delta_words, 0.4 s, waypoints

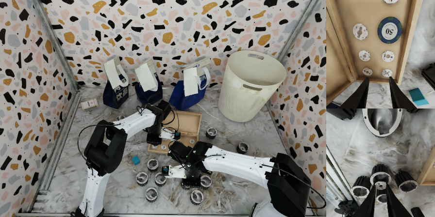R 121 808 273, -1 100 2, 10 -2 99, 23. L -20 830 472, 4 100 9, -11 9 -99, 43. Camera 868, 1 78 63, 100 -2 0

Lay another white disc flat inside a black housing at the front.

R left 4 up 4 away 2 tipaway 1 cw 1 tipleft 1 close 11 L left 4 down 16 near 5 tipnear 1 tipleft 1 close 1
